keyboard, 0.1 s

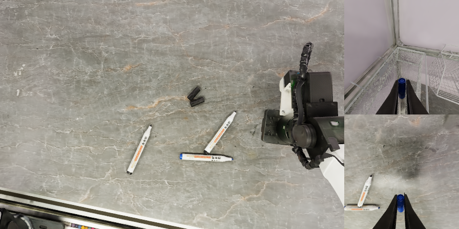R 236 692 64, -3 99 15, 99 5 -12, 13. L -412 334 437, -13 29 95, 99 1 13, 14. Camera 748, 1 99 13, 100 -1 0

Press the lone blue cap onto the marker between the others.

R> a1 r1 w3 i2 e2 j3 x13 L> z14
